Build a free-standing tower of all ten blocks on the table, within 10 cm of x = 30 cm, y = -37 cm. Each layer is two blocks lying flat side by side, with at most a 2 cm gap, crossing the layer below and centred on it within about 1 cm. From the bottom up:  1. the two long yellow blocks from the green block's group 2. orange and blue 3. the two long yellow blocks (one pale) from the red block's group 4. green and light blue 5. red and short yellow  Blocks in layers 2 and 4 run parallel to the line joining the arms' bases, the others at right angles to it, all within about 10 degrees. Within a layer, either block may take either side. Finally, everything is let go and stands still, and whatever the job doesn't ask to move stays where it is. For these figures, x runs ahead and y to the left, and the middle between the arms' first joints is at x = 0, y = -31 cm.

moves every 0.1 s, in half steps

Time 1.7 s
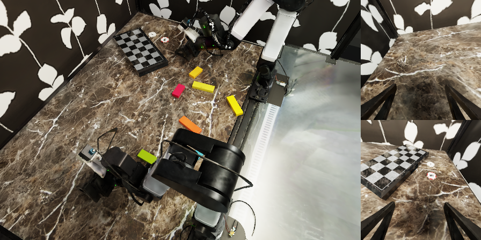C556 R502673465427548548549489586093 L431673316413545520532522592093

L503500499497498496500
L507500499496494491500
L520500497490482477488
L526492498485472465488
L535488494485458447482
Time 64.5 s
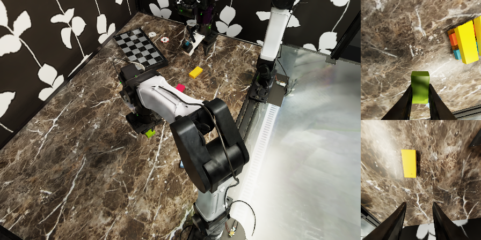C556 R524671451501600500424501565049 L473666352487598513577501564028

L520494612496606495490
L518490616497610496490
L517488618501612498490
L519490619501614498490
L522498604501606498490
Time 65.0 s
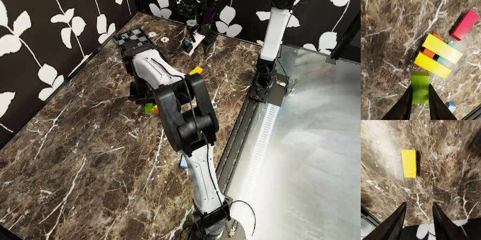C556 R524671451501600500424501565049 L474667377497599516600502505028

L523504589500596496490
L523504555498574495490
L522500532497554494490
L520494509497532494490
L517490502498520495490
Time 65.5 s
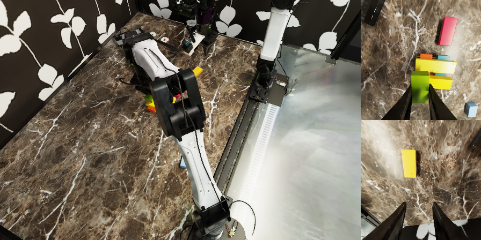C556 R524671451501600500424501565049 L475669391504599515592502462028

L516492499500512496490
L514492503501508494490
L512492504501506494490
L512492504501504494490
L512492504
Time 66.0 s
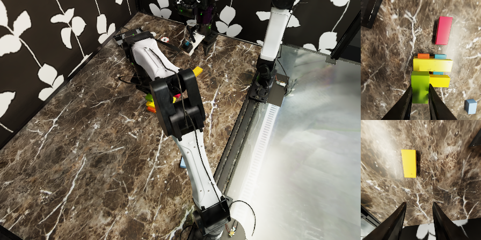C556 R524671451501600500424501565049 L476668390506599514591500459028

L508498502
L506500501
hold
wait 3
L500506504
L503512508
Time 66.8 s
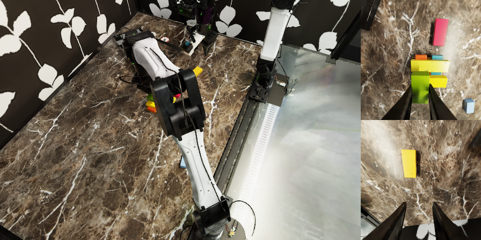C556 R524671451501600500424501565049 L477668391508599514591499458028

L506522510
L505532512
L503532508
L501534503
L500528500
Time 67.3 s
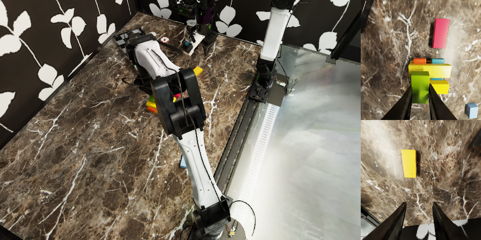C556 R524671451501600500424501565049 L478672392508599514590499457028

L498520499
L499514497
L499512497
L500512496
L500512496
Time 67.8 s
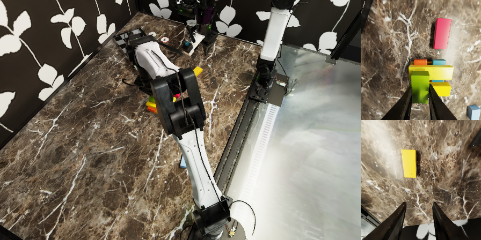C556 R524671451501600500424501565049 L478673392508599514590499457028

L500510496499498502514
L499506497499498502514
L498478499501498503511
L497448501
L496430503
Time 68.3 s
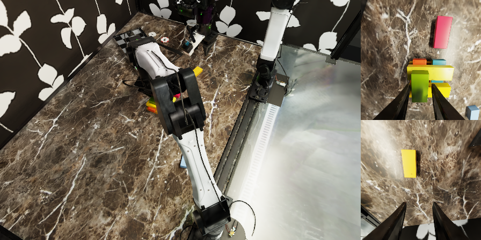C556 R524671451501600500424501565049 L478672392508599514591499458041

L497422501
L509434478
L520448454496498500500
L539460417496494500500
L550454393499490502500
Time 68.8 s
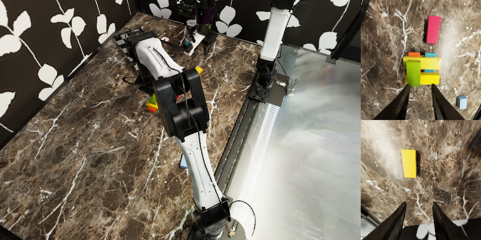C556 R524671451501600500424501565049 L482667384510599510591495460041

L556450380506486506507
L553452388513486509507
L552470389513484509506
L550486388511484508500
L551514387510484507500
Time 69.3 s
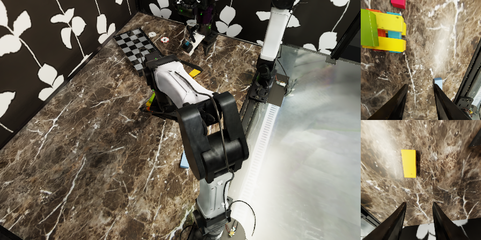C556 R524671451501600500424501565049 L496664357509599511595495468050

L551536387510482507500
L545554397510484507500
L539560414510486507500
L519544451511488510500
L508528477511492510500
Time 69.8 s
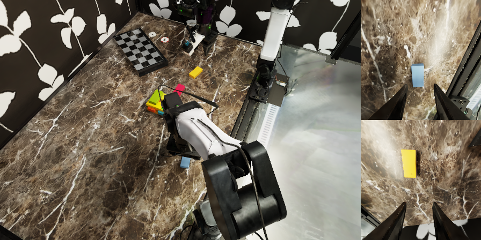C556 R524671451501600500424501565049 L507676334508599510597495476050

L495506502511494508500
L491496509511496508500
L491490509508498506500
L492490507506498506500
L492492503504500505500
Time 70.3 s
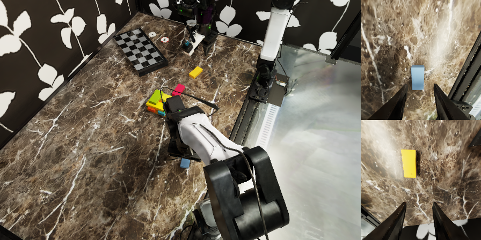C556 R524671451501600500424501565049 L507678334506599514597497477050

L492490503504500505500
L495492502504500505500
L497494501
hold
hold
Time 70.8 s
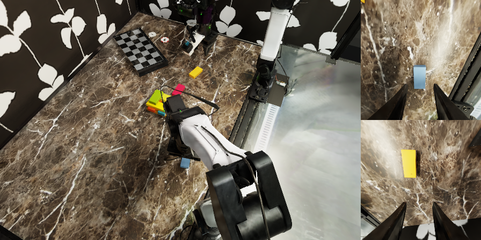C556 R524671451501600500424501565049 L507676335504599516597500477050

hold
hold
L498510499
L496520500
L495536502
L494548503
